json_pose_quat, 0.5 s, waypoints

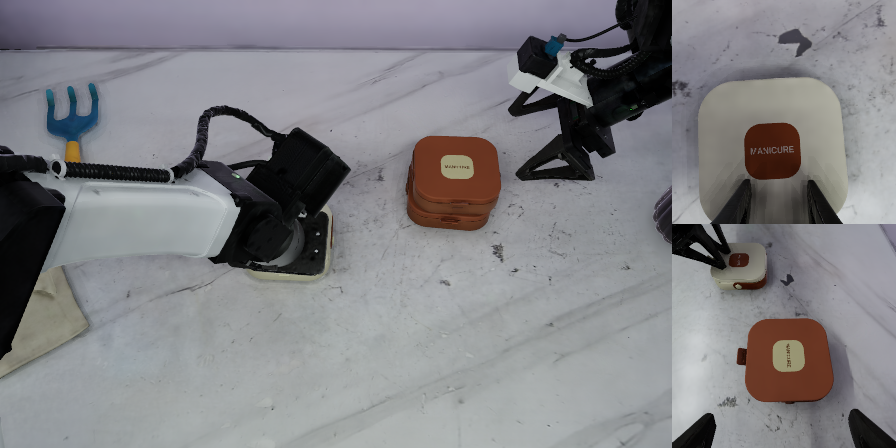R 451 -213 121, 5 73 -68, 100 -5 1, 94. L 352 64 42, 51 -4 -86, -9 -100 0, 38. Camera -119 -3 724, 59 1 -80, 1 -100 -1
{"right": {"position": [0.451, -0.213, 0.121], "rotation": [0.271, -0.665, -0.632, -0.292], "gripper": 0.094}, "left": {"position": [0.352, 0.064, 0.042], "rotation": [0.011, 0.964, -0.043, 0.263], "gripper": 0.038}}

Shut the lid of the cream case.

{"right": {"position": [0.438, -0.171, 0.112], "rotation": [0.269, -0.667, -0.636, -0.282], "gripper": 0.093}, "left": {"position": [0.350, 0.070, 0.083], "rotation": [0.004, 0.972, -0.062, 0.227], "gripper": 0.040}}
